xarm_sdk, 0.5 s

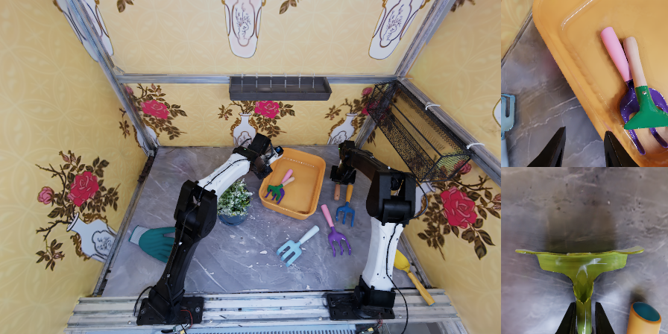R 490 -382 22, 21 -16 -96, -38 -92 7, 16. L 492 -20 112, 43 -33 -84, -81 -56 -19, 34. Camera -60 56 796, 64 -2 -77, -2 -100 0
right.set_servo_cartesian([489.7, -381.7, 22.0, 175.8, -14.7, -21.1])
right.set_gripper_position(159)
left.set_servo_cartesian([492.4, -20.2, 111.6, -167.2, -30.6, -61.8])
left.set_gripper_position(330)

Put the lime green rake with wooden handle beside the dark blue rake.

right.set_servo_cartesian([491.6, -381.8, 19.9, 176.5, -15.1, -21.6])
right.set_gripper_position(12)
left.set_servo_cartesian([449.9, -69.0, 106.0, -160.5, -27.5, -64.2])
left.set_gripper_position(324)
